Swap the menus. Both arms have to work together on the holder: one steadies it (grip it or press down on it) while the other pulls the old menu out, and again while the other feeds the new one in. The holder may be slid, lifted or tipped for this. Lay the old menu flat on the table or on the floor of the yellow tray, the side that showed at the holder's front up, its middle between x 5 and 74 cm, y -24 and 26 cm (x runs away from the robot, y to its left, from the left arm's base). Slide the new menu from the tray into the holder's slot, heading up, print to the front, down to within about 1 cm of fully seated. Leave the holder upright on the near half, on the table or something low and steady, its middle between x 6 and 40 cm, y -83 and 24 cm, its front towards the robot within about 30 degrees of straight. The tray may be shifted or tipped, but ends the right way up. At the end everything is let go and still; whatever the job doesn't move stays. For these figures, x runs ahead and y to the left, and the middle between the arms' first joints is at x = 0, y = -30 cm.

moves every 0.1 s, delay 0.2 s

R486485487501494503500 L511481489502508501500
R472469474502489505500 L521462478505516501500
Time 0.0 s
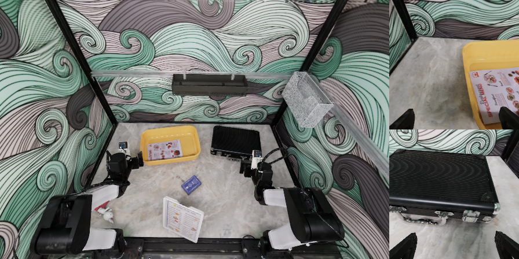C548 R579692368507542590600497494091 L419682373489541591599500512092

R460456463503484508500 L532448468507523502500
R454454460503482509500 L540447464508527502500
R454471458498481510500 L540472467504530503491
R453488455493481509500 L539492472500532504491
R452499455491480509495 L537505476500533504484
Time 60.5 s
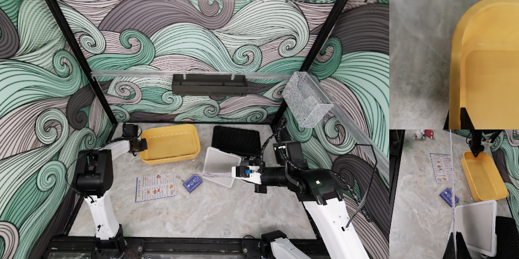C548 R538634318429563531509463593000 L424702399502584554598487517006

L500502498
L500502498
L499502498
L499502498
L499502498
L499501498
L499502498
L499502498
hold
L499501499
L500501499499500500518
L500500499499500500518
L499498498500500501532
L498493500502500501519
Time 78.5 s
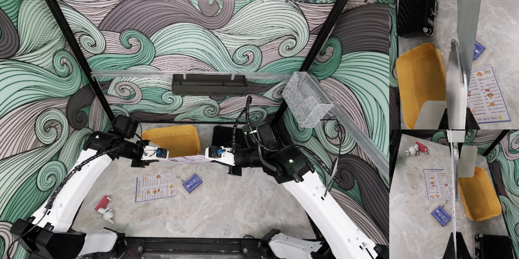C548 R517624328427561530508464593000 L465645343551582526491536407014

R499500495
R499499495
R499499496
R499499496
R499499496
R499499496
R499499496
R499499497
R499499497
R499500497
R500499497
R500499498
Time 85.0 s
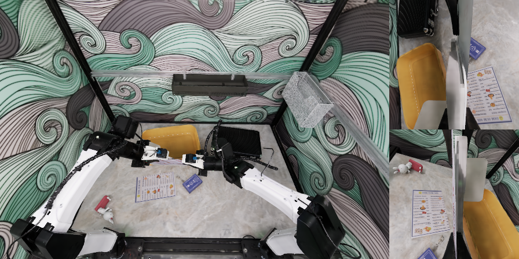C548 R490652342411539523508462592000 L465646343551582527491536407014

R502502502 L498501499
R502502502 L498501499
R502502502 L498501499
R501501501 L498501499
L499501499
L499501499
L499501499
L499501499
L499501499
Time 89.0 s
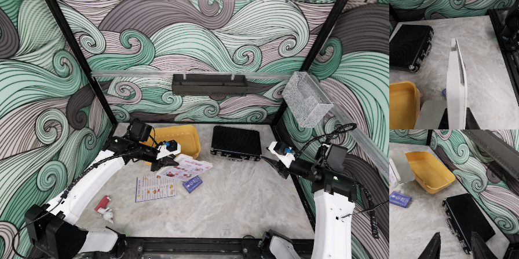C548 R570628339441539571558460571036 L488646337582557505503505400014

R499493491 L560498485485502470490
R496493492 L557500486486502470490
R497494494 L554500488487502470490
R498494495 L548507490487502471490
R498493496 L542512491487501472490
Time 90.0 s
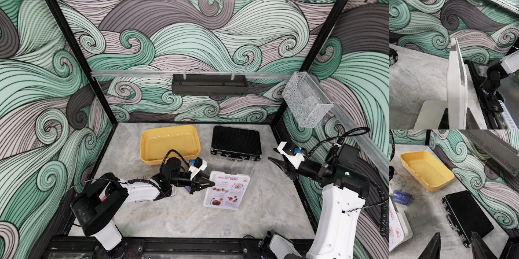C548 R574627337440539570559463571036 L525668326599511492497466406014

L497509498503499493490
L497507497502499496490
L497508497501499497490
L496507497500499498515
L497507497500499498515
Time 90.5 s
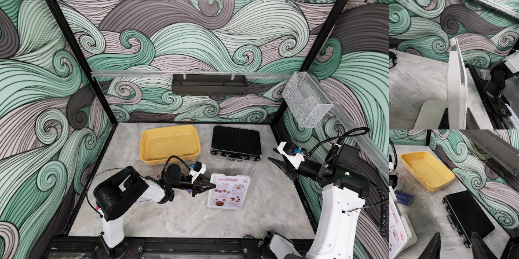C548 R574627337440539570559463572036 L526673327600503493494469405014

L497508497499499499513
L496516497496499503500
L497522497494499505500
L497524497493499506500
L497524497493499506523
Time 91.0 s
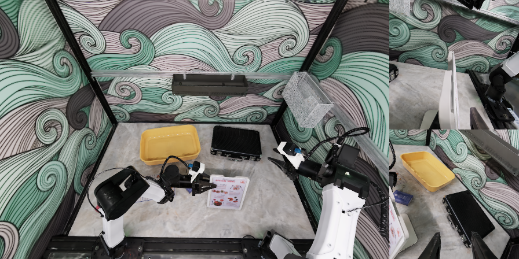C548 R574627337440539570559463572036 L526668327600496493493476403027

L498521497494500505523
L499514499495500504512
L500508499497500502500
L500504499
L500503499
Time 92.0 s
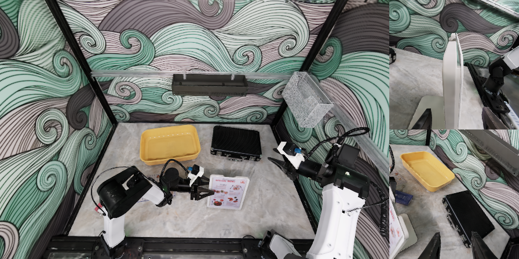C548 R574627337440539570559463572036 L523677325600503494495467406054

L459460497506492495500
L465456493507491495500
L470463496506490497500
L477477501502491499500
L481487505500491500500
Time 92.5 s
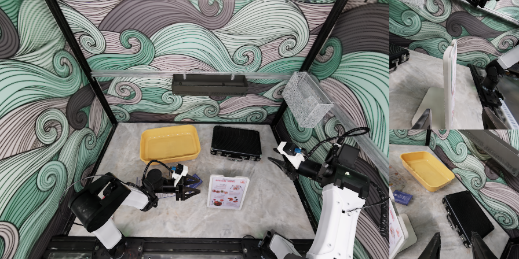C548 R574627337440539570559463571036 L507669324600501502502468405054

L489494505500494501500
L493497504500496501500
L496495504
L496494504
L496492504503499499500
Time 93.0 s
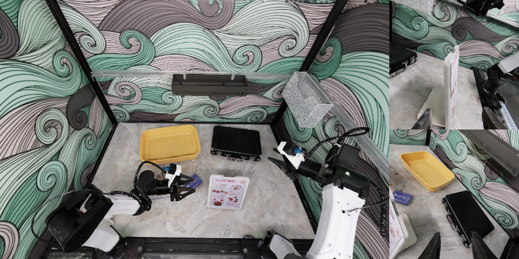C548 R574627337440539570559463571036 L503666324600502509509467406054

L496491503503499498500
L497492502503499498500
L499494501503500499500
L500496501
L500497501
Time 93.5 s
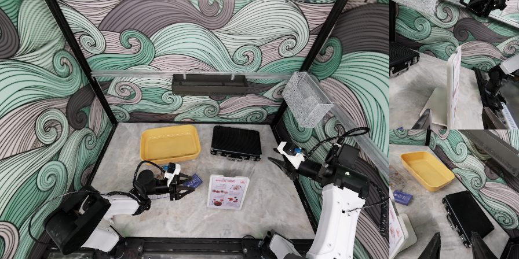C548 R574627337440539570559463571036 L502666325599502511511468406054

L500498500
L501498500
L501498500
hold
hold
hold
L501498500
L501498500
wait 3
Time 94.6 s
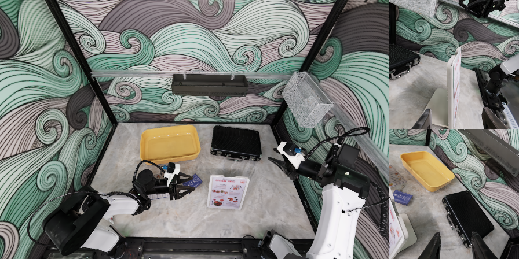C548 R574627337440539570559463571036 L502665325599501511511469405054

hold
hold
hold
hold
hold
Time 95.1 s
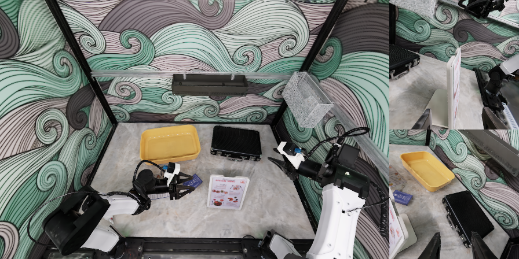C548 R574627337440539570559463571036 L502665325599501511511469405054

hold
hold
hold
hold
hold
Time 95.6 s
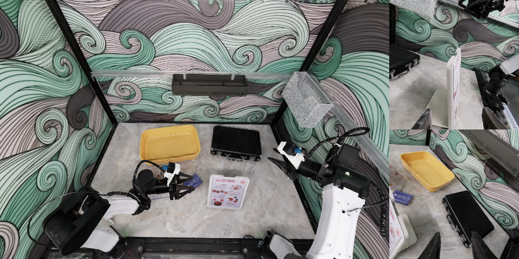C548 R574627337440539570559463571036 L502665325599501511511469405054

done
